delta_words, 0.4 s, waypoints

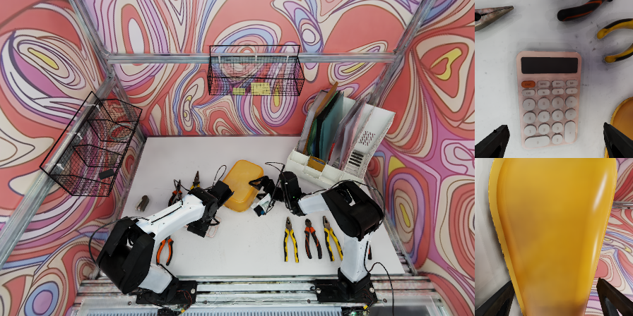R 71 839 502, -77 44 46, -37 -90 24, 83. L -145 815 361, -26 93 28, 35 -18 92, 90. Camera 885, -1 78 63, 100 1 0

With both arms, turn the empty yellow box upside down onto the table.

R right 9 up 7 near 5 tipaway 1 ccw 1 open 8 L left 16 down 37 near 1 tipnear 1 tipleft 1 open 1
